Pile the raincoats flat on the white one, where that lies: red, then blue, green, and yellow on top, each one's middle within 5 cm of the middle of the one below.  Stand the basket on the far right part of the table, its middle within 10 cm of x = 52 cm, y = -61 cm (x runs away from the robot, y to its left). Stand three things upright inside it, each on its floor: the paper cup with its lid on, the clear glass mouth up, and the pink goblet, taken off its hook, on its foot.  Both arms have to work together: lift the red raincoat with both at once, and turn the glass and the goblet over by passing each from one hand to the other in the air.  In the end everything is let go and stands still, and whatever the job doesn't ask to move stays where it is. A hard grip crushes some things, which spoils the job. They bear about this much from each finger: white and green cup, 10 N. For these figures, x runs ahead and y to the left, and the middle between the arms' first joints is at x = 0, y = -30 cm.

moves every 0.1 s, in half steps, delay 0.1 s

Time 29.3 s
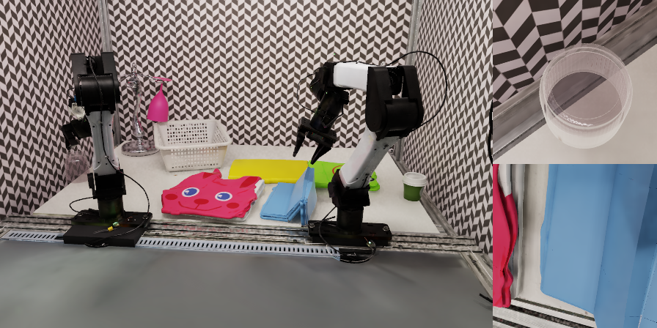C520 R538601521470594514594532489051 L372604568450574545567500574089

R528574528507528440522
R528574528508526443515
R529572525511524455509
R529568525513520465500
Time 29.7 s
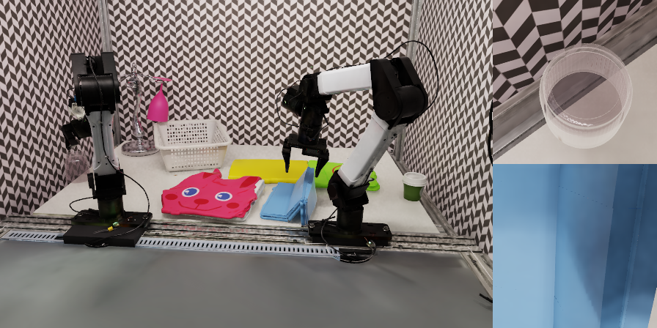C520 R539613523495599513598507483074 L372604568450574545567500574089

R524568525513516478500
R521566522511512485500
R517550517509508490500
R513540517510504492500
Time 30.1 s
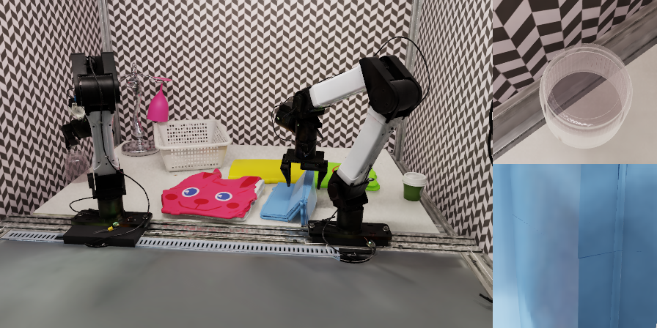C520 R540622524503599515598501478074 L372604568450574545567500574089

R512538515508504493500
R515540511505504492500
R516538509505504490500
R516528509505502490500
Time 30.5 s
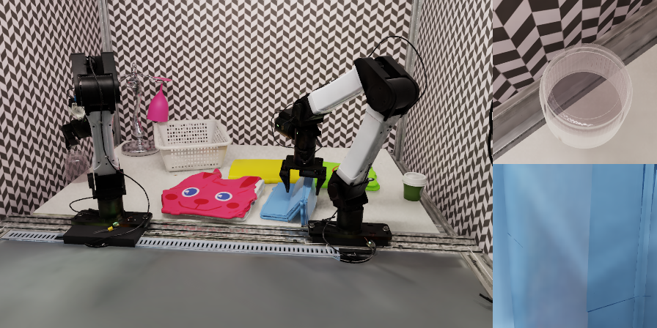C520 R540626525502599517598502478074 L372604568450574545567500574089

R521520505505502490495
R529514502503502490495
R533514498503502490494
R533512496503502490494
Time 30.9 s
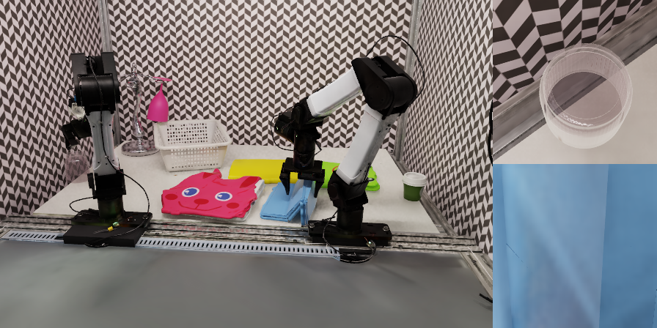C520 R540628526502598517597502478069 L372604568450574545567500574089

R533508496503500490494
R533508496503500490494
R530508495503498490494
R528510494500498489494
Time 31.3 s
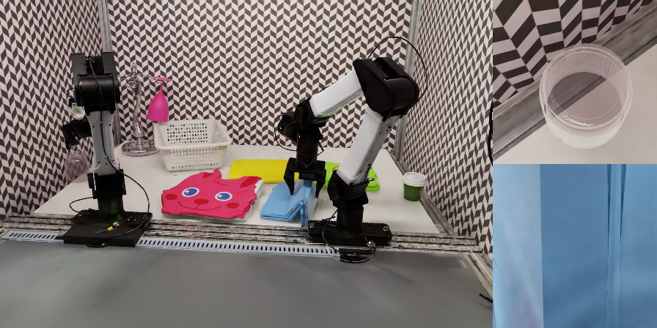C520 R542628526502598518597502476059 L372604568450574545567500574089

R524510495500498489494
R524510495500498489494
R521510494500500489494
R523510493500500489494
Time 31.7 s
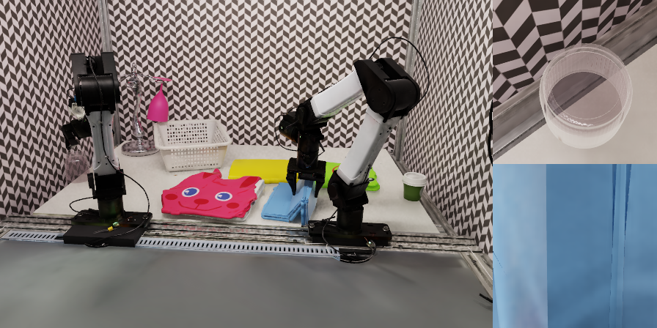C520 R542628526502598518597502477051 L372604568450574545567500574089

R521508494501500491494
R518506495499500492494
R514504497500500494494
R507502497499500496494
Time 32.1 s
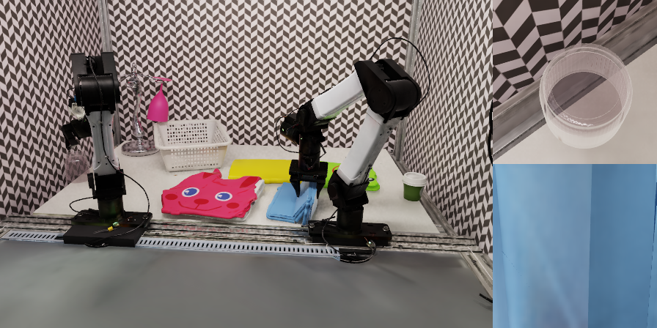C520 R544628525504598519597500477044 L372604568450574545567500574089

R506502498499500496494
R506502498499500496494
R506502498499500496494
R506502498499500496494
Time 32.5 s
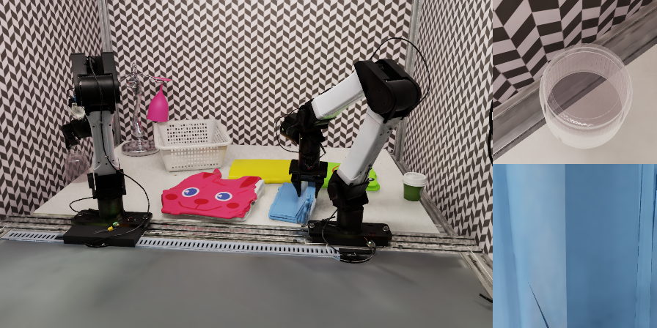C520 R544628526504598520597500478036 L372604568450574545567500574089

R505502496499500496494
R505502496497500499494
R504502494497500499495
R502502495497500499495
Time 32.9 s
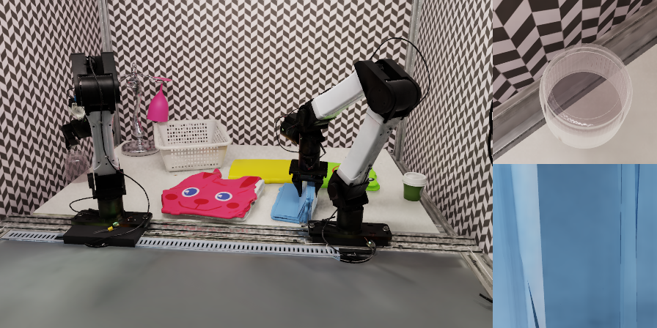C520 R544628526505598520597500478033 L372604568450574545567500574089

R502502495497500499507
R502502495
R502502495
R502502495
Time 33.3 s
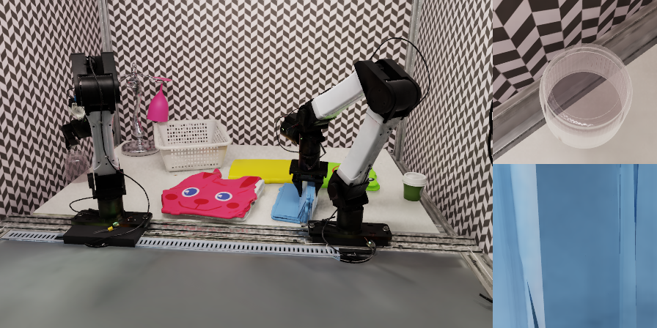C520 R544628526505598520597500477033 L372604568450574545567500574089

R502502495
R502502495
R502502495
R503502497
R503502497
R502502495
R503502497
R503502497
R501502497
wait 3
R513494499
R525488499499500498500
R549486499499500492500
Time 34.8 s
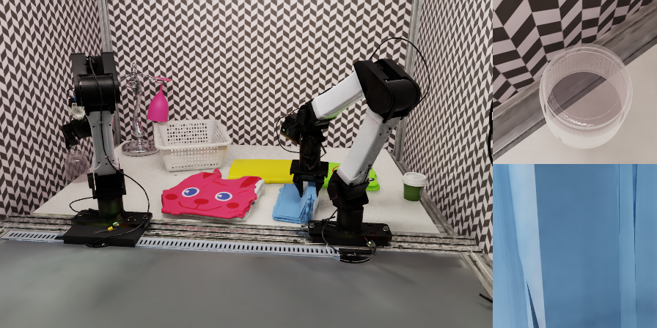C520 R546628526506598518597498477033 L372604568450574545567500574089

R559486499499498487500
R563490504501496487500
R561494509504494488500
R545500513505494492500
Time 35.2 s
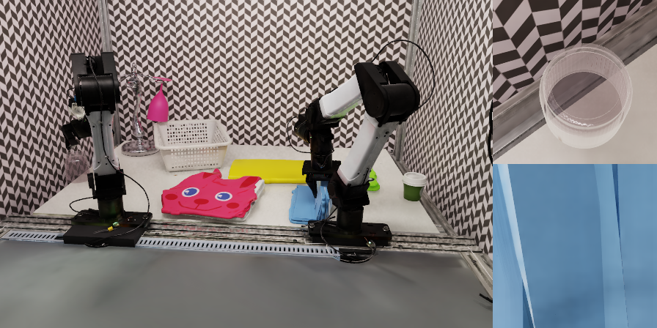C520 R557628524513598514596491475032 L372604568450574545567500574089

R535506513508494493500
R522506513507494495500
R518506513509496495500
R516504513509498495514
